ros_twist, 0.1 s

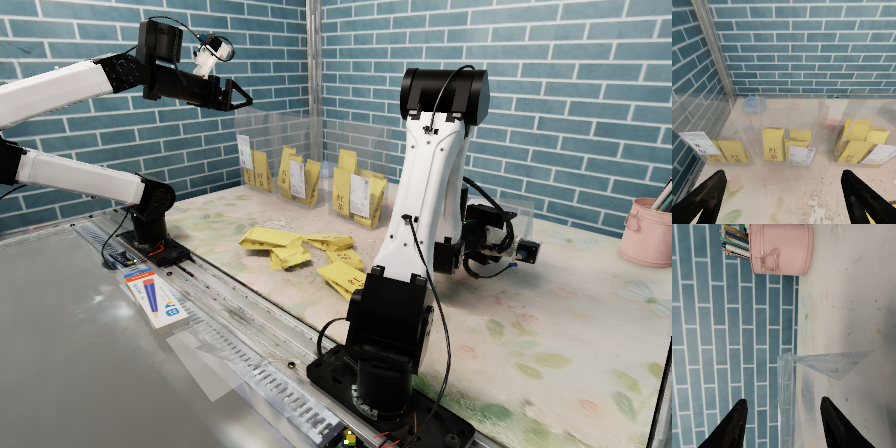R 455 -262 70, 95 -30 -9, -10 -3 -99, 55. L 235 301 292, 96 1 -27, 1 -100 0, 88. Camera -292 -502 377, 67 63 -39, 68 -73 0

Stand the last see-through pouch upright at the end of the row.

right_twist: {linear: {x: 0.000, y: 0.000, z: 0.000}, angular: {x: 0.00, y: 0.00, z: 0.00}}
right_gripper: {position: 0.054}
left_twist: {linear: {x: 0.000, y: 0.000, z: 0.000}, angular: {x: 0.00, y: 0.00, z: 0.00}}
left_gripper: {position: 0.089}
